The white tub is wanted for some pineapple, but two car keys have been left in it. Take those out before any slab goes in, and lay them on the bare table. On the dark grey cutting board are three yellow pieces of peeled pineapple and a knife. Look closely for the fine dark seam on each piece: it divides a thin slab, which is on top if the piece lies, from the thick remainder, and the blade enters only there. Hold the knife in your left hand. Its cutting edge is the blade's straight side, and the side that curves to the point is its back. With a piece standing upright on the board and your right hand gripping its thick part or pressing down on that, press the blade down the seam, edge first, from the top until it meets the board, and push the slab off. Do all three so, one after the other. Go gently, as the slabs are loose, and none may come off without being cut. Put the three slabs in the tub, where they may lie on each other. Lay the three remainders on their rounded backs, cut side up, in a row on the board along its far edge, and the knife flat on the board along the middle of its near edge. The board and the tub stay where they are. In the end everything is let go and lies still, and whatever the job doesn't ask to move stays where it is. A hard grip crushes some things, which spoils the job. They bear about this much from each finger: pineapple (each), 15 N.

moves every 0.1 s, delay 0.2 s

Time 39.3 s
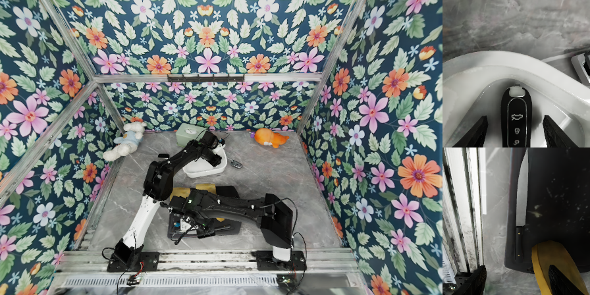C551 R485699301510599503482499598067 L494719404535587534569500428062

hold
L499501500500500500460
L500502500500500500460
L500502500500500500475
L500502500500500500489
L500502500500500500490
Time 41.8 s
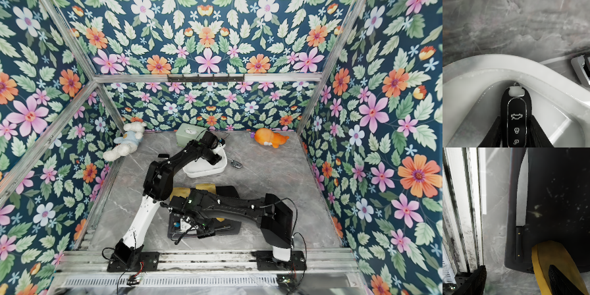C551 R485699301510599503482499598067 L494719403535587535569501428030

L500416505513500492490
L490426501512499492490
L477445495508497494490
L467457492505496496490
L462460496506495496490
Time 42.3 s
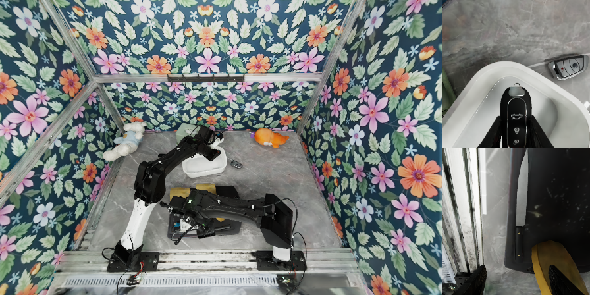C551 R485699301510599503482499598067 L490703399538584540570502429030

L462459498507494495490
L462462495507495495490
L477463500508497495490
L477465500507497495490
L474467499507497496490
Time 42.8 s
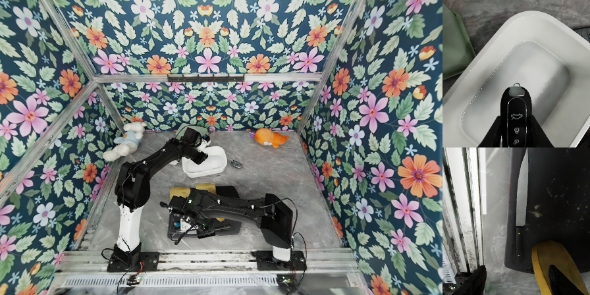C551 R485699301510599503482499598067 L474701394533586540576501435030

L465470493505497497490
L473468498507497497490
L473467499507497496490
L472470496507498497490
L465473492505497497490
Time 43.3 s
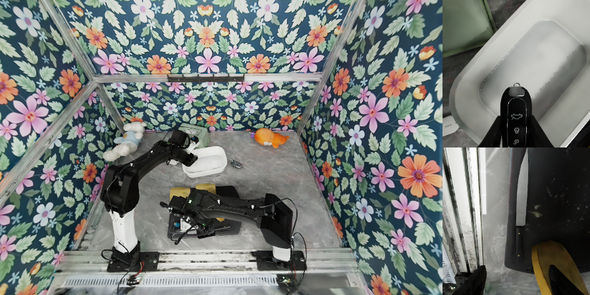C551 R485699301510599503482499598067 L461700391530587540580500440030

L473472497506498497490
L473471498506498497490
L472473495506498498490
L466476490504498498490
L473475494505498498490
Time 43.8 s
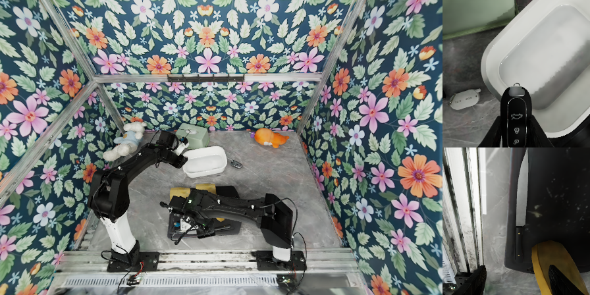C551 R485699301510599503482499598067 L447700386527587541583500445030

L472475494505498498490
L472478491504498499490
L465480488503498499490
L472479492503498499490
L472483492503498499490
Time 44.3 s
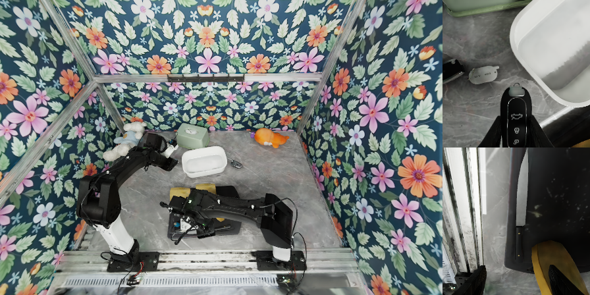C551 R485699301510599503482499598067 L435699383524588541587500450030

L472488490503499499490
L467492487502498499490
L472502492504498499490
L484512498505500499490
L495518502506502499490
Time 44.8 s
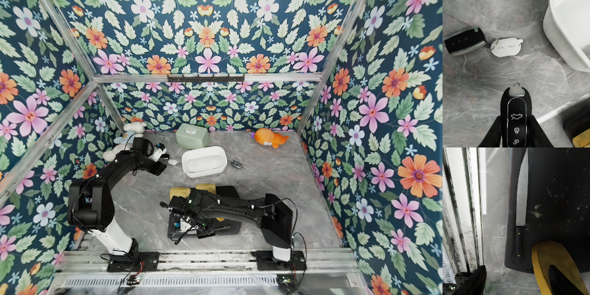C551 R485699301510599503482499598067 L418703377520590539590499457030

L499508509508503499490
L501506514508503499490
L501507515508502499490
L501510512506501498490
L501509510505501498490
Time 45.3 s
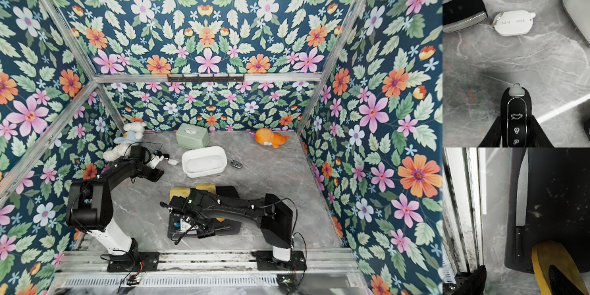C551 R485699301510599503482499598067 L417712375520590540590500456030

L501504512506501498490
L501500512506501499490
L501499512506501499490
L501499511505501499490
L501501510504501499490
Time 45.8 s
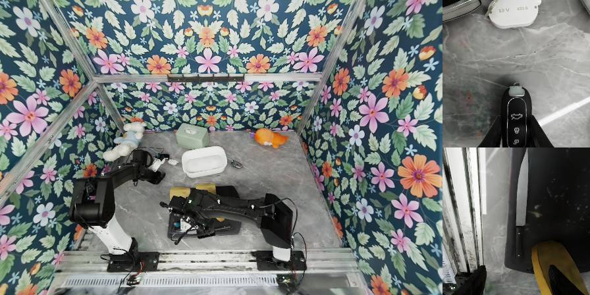C551 R485699301510599503482499598067 L417718374520589540590500456030

L501501509504501499490
L501499508504501499490
L501498506503501499490
L500498504
L500498503
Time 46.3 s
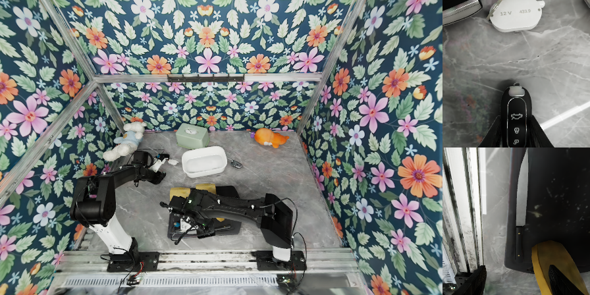C551 R485699301510599503482499598067 L417720376520588543590501456030

L500498503
L500498503
L500498503
L500498503
L500498503
L500498503
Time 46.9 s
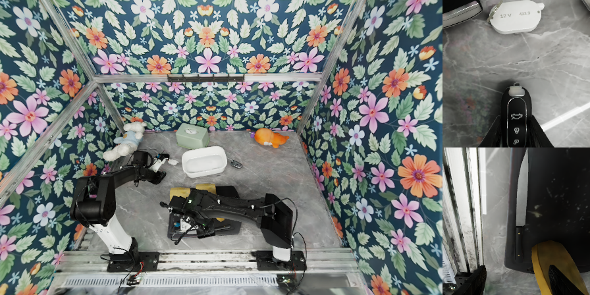C551 R485699301510599503482499598067 L417720376521588543590501456030

L500498502
L500498502
L500498502
L500498502
L500498501
L500498501
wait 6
R499500500500500500495 L500498500500500500524
R499500500500500500495 L500498500500500500524
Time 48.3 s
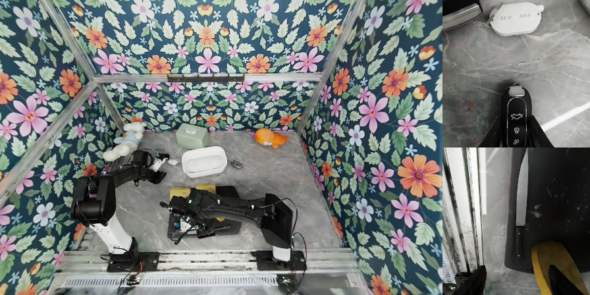C551 R485699301510599503482499598067 L417720377521588543589500455030

R501512502501499496490 L500483500500500500516
R503525503501499491490 L500469498
R504535504502499488490 L500458498
R504541503501500488490 L500451491
R504539502501500490490 L500451483
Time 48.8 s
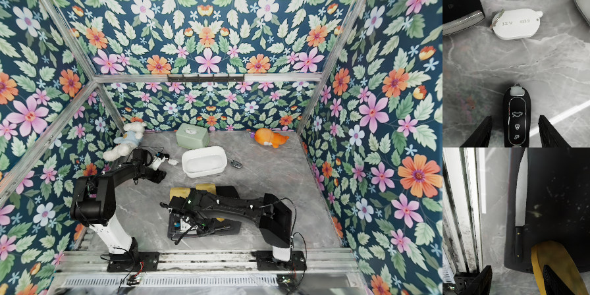C551 R486703302515599503482499598052 L417714378521588542589500455052

R503532502502500493492 L500458477
R501524502502500496500 L500472480
R501520501501500497500 L500479481
R501518500 L500483481
R502518500 L500482481
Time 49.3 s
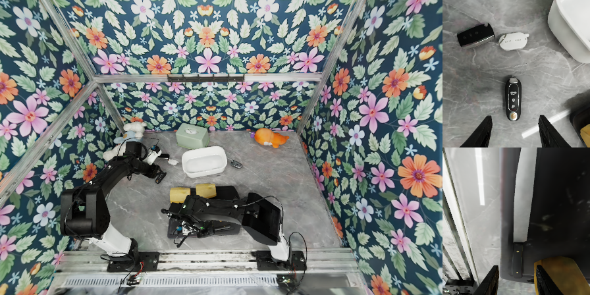C551 R487712303522597504481500598041 L417700374521587544589501455052

R503518500 L499480484
R503516500 L499482487
R503515500 L499486489
R503515500 L499487490
R503515500500500497500 L499486491
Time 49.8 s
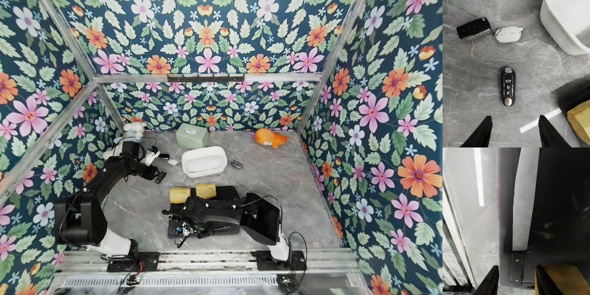C551 R487715303522598505481499598041 L417695369521588542590500455052

R504514500500500497500 L499484492
R504514500500500497500 L500485493
R504512500500500497500 L500487495
R503511500500500497500 L499490497
R503510500500500497500 L499492498
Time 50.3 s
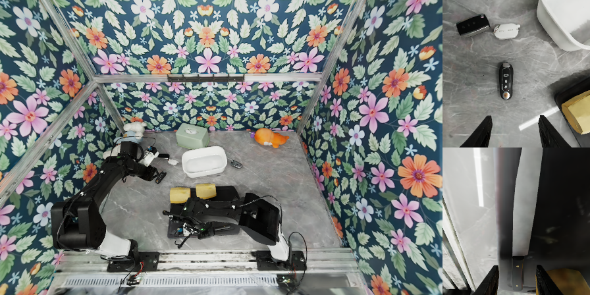C551 R487716303521598505481499598041 L417693366521588542590500456052

R504510500500500496500 L499492499
R504510500500500496500 L499492499
R504509500500500497500 L499492499
R502505499 L500493499
L500495499
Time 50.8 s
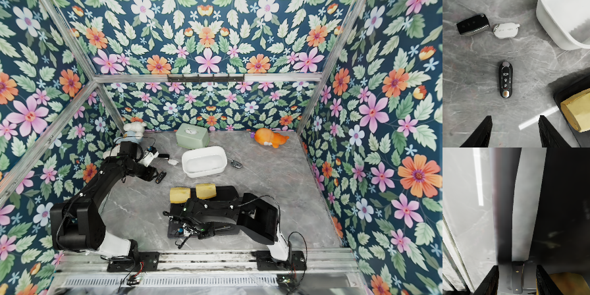C551 R488719303524597505481500598041 L417692366521588542590500456052

L501498500
hold
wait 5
R500500501500500500494
R500500500500500500494
R500500501500500500488
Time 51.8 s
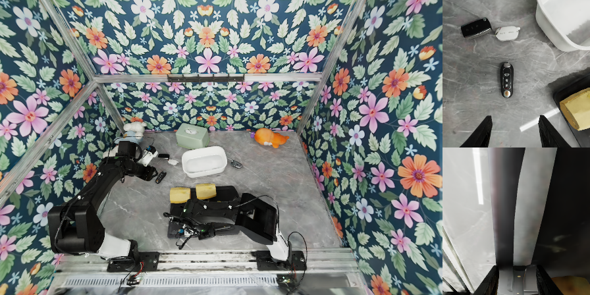C551 R488719303524597505481500598039 L417690366521588543590501455052

R499500501500500500488
R500499500500500500488
R499499500500500500488
R499499500500500500489
R500499500500500500491
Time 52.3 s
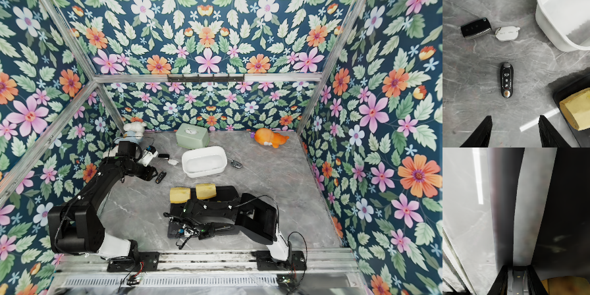C551 R488719303524597505481499598016 L417690366521588543589501455052

R499499500500500500492
R499499500500500500493
R499499500500500500495
R500499500500500500504
hold
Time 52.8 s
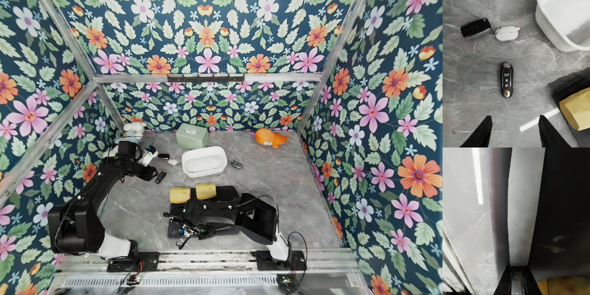C551 R488719303524597505481499598013 L417690366521588543589501455052

hold
R498485500498504502500 L499501500500500500493
R495470500496508503500 L500500500500500500493
R496470501496508503500
R496471500493513505500 L503495487501497496500
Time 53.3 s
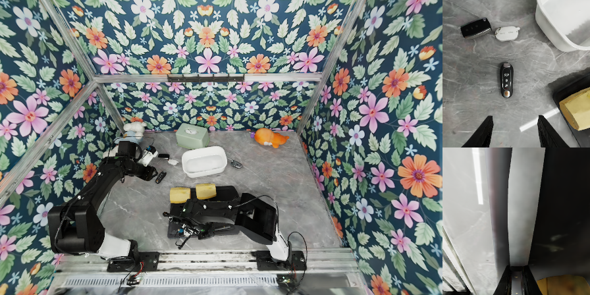C551 R487718303524597505482499598013 L417690366521588543589501455048

R499476499490518506500 L505490475502495493500
R495475500488522508500 L508485464503492490500
R490474500487523510500 L508480461504491489500
R489474498487524511500 L508482460502490488500
R488475496486524511500 L508486459500490487500
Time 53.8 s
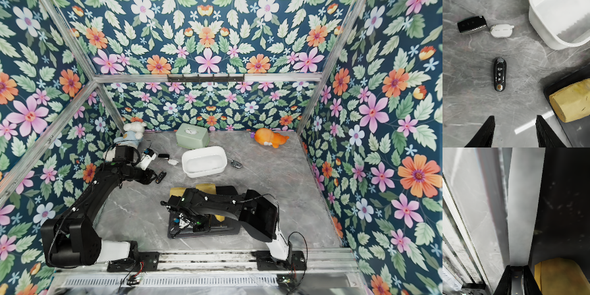C551 R483710305518598494499506600013 L419687359524585547591497459046

R489476496486524511500 L508490457499489487500
R487474497487524512500 L508490457499489487500
R487473499487525512500 L510490457499489487500
R486471500487525513500 L512490459499490486500
R486470502487525514500 L516493459498490486500
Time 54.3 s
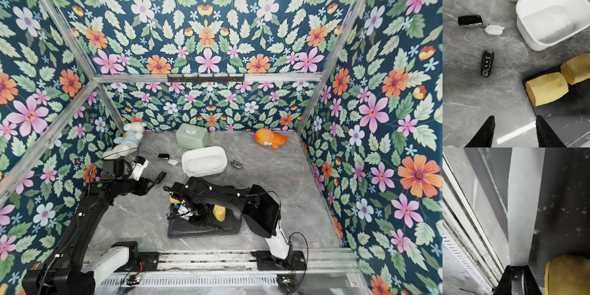C551 R478704306505597478526520594013 L422678344530577556594486469046

R487469503488525515500 L519495460498489486500
R487469505489525516500 L524497462498490486500
R488470505489525516500 L523498465498488486500
R491472505488524515500 L522500471497485487500
R492474506487524515500 L521500476497483488500
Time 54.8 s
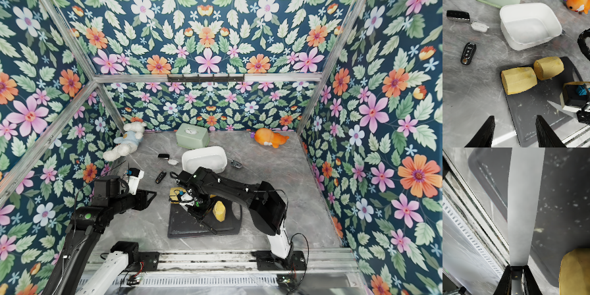C551 R475697309486593467550536579013 L430672328539568562592471474046

R493475508488524515500 L521502482497480489500
R494474509488524516500 L518501490499476489500
R495472510489524516500 L517500497502473490500
R495472512489524517500 L517498505504471489500
R496471512489524517500 L520497509505471489500
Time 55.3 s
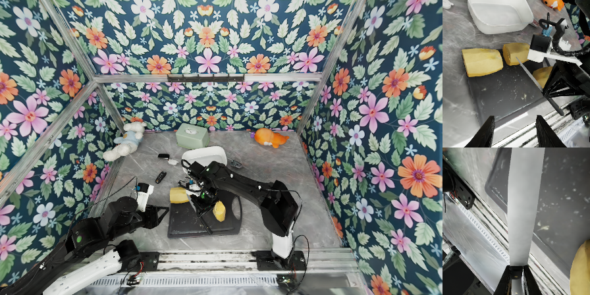C551 R475691313465586462566551555013 L446671312549565558586457475046

R496472513489523517500 L523497509506472488500
R496471513490523517500 L526494507507474487500
R495470514490523517500 L529492504508478486500
R496469515491523517500 L531489503508480484500
R496469516491523517500 L533484502508481483500
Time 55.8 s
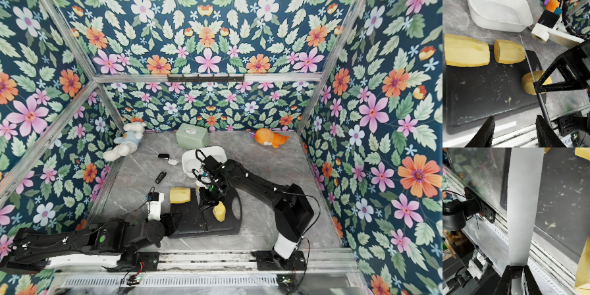C551 R477686318445576465573564525013 L459674308542562566587451491046

R496474512494516515500 L532485506508484483500
R494479508497509512500 L529488509507486485500
R494483505500503510500 L518491510506489489500
R495486503501501509500 L512492513506492491500
R497487503502500508500 L509495515506494493500
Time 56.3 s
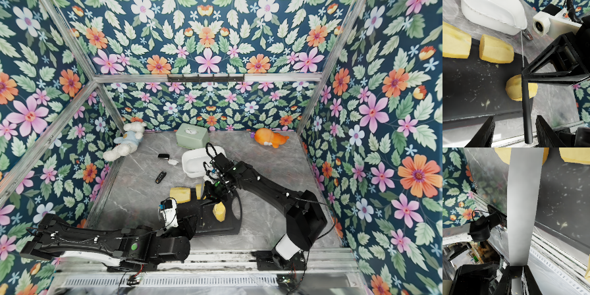C551 R478681322431567473570572501013 L473676307538555574581442502046

R497488502502500508500 L508498516506495495500
R498489502502500506500 L503501514506496499500
R499492501502500505500 L501504512505497501500
R499495501502500503500 L500505511505497502500
L500507512504497503500
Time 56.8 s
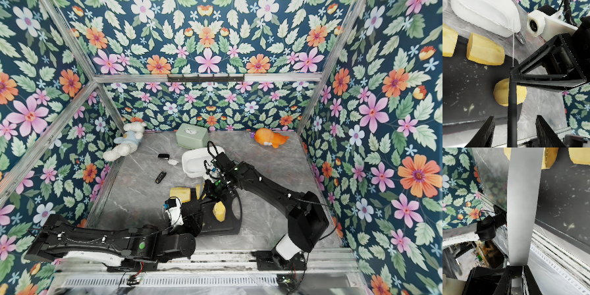C551 R477678322428564473566575501013 L478675309540551576577436503046

L500509511504498503500
L500509511504498503500
L500509509503498503500
L499506507503499503500
L498505505503499502500
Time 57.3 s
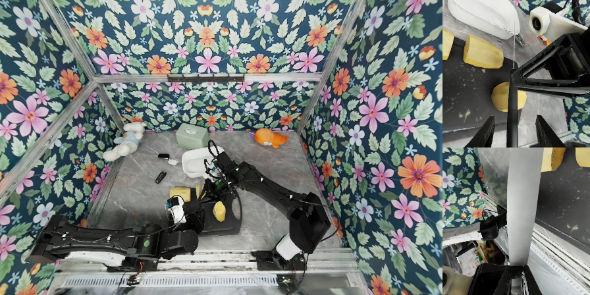C551 R477677323426562474564577502013 L479677312539550577576435503046

L496504505503499502500
L495504505503498502500
L494503505503498503500
L494503505503498503500
L494502505503498503500
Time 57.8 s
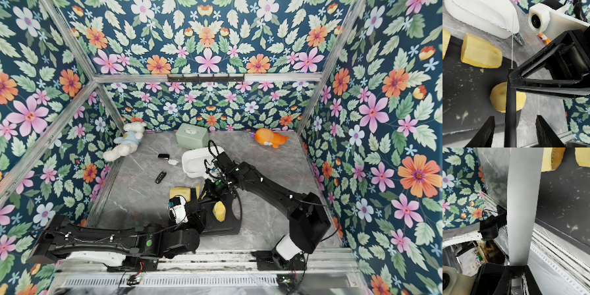C551 R477677323426562474564577502013 L480678312540550577576435502046

L495501504502498502500
L497499503
L498498502
L498499502
hold
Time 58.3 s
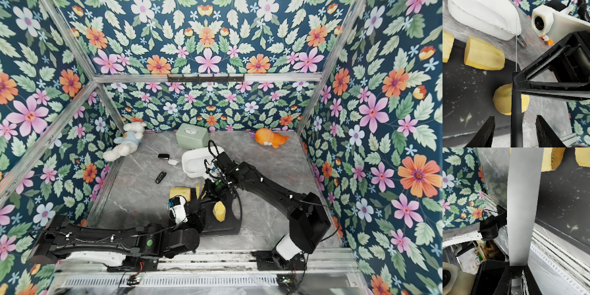C551 R477677323426562474564577502013 L479678313538550578578437502046

hold
hold
hold
L500500499500500500460
L500500499500500500460
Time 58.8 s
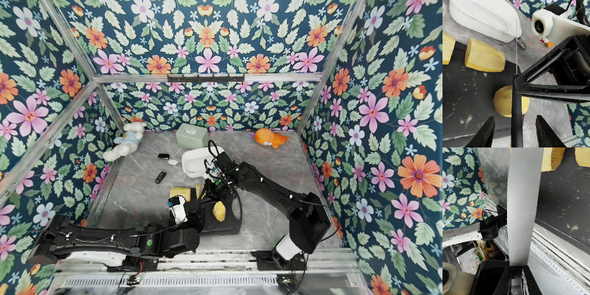C551 R477677323426562474564577502013 L479678314537549579578437502046

L500500499500500500476
L500500499500500500492
L500500499500500500492
L500500499500500500492
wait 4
R501500500500500499540
R503499501500500499540
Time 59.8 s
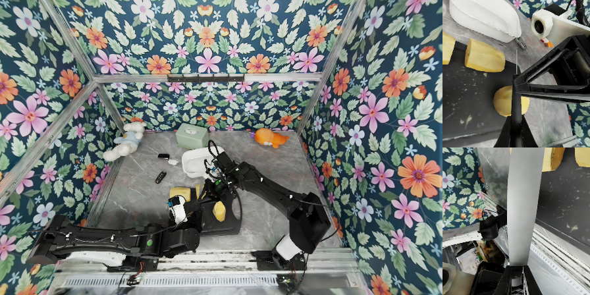C551 R477677323426562474564577502013 L479678314537549579578437502009

R514490504501499500540
R524480509503498500534
R530471511504497501526 L502499500
R525472506511491502509 L498502492500503506492
R521481498516486502500 L494504484500505512492
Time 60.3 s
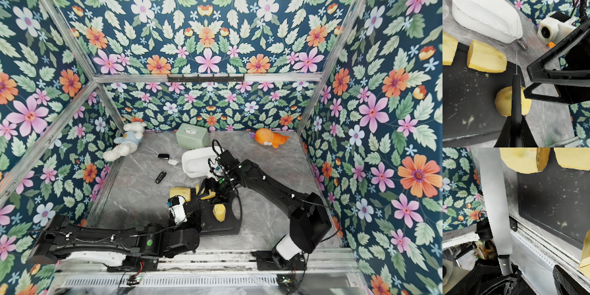C551 R483675326428565476567574500085 L478678314536549579578438503009

R516492492520482501500 L490505478501507518492
R513498494522482500500 L488504477501508521492
R510499497524482500500 L485504478502508522492
R508502498525482499500 L483506478502507524492
R507505498525482499500 L481507478502507524492
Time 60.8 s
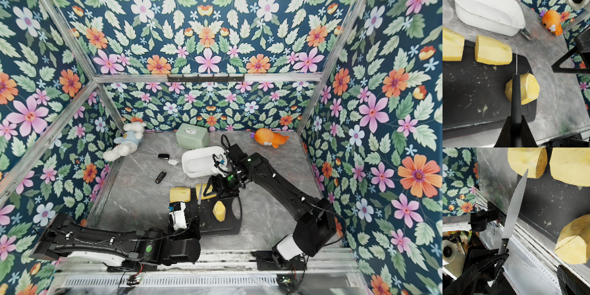C551 R490671325431569478565572523085 L477680307534555576587451496009

R507507497525483498500 L480506478502507524492
R505508496525482498500 L478506477502509523492
R503507498526482499500 L477506475502510523492
R502507500527482500500 L475508471502512522492
R502507501527482500500 L474509468501513522492
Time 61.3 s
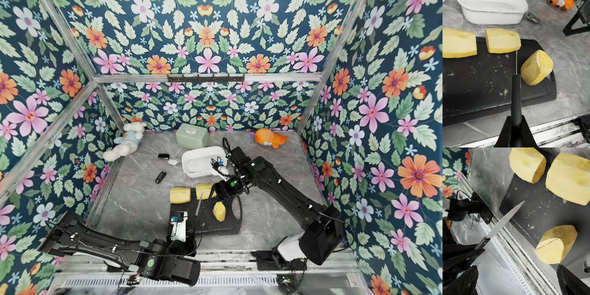C551 R493673323437576486560560553085 L473682297528561574596476483009

R502507502526482500500 L472511465500515519492
R501506503527482500500 L471511463500516516492
R498504504520487500500 L477508476499511512492
R498505503520486500500 L475510477499511510492
R498505504521486501500 L472512476500513508492
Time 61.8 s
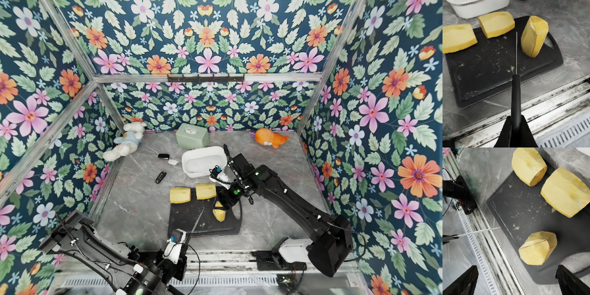C551 R497677321440580497547538580085 L467685280534565568591496458009

R498505502517488501500 L475510480500512507492
R497505503518488501500 L476509481499511506492
R495504504518488501500 L478507485499509505492
R496506503517488501500 L477508483499511505492
R495503503513491501500 L481507490500507505492
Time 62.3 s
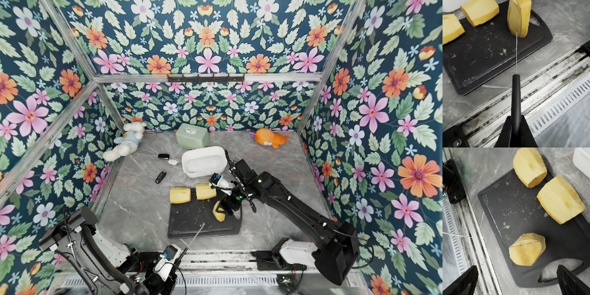C551 R498679320441581504538523590085 L463688271542566562583498445009

R494505505512492502500 L486504500500502505492
R493508504511493502500 L489503505501499505492
R494510503510493501500 L489503506501499505492
R493508503510493502500 L490503506501499505492
R492505505510494502500 L490502506502499505492
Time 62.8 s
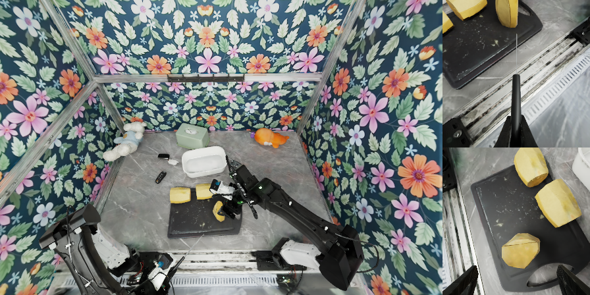C551 R499684320442581509530511595085 L460689266547567557578497438009

R493504504509494503500 L491502505502500504492
R492504504509494502500 L494501504501500503492
R493504503508494502500 L496501503
R493502503507495502500
R493499503505497503500
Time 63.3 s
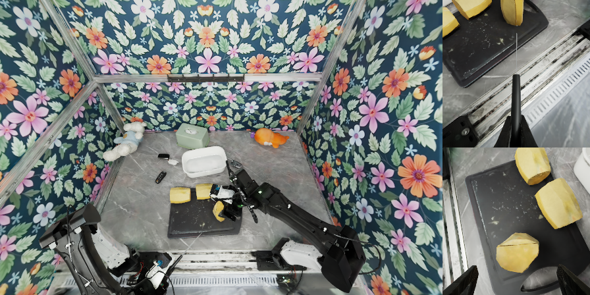C551 R499689320442581512525503597085 L457690267544569558579501438009

R493497503504497503500
R493496502504497503500
R493497501503497502500
R493497501502498502500
R495498501502498502500
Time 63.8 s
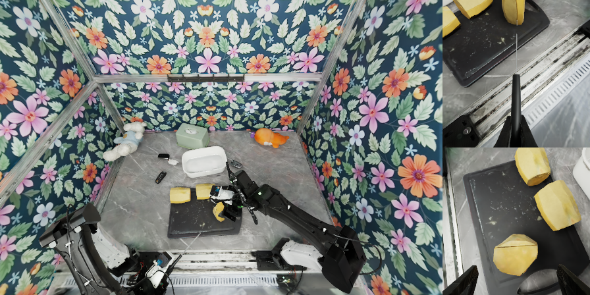C551 R499689320441580514524501597085 L457690267544569558579502438009

R496499501
R498500500
hold
hold
hold
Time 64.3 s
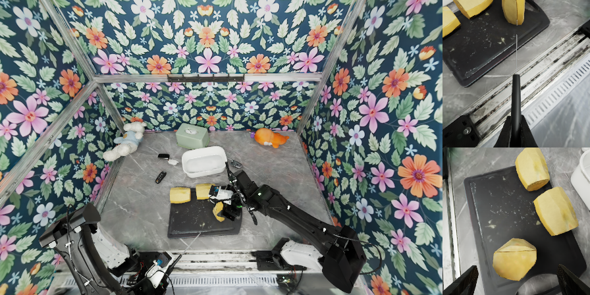C551 R497688321440578515522498598085 L457690268544569558579502438009

R500503499499500500496
R499506499
R499509499
R499510500
R499509501
R498509501
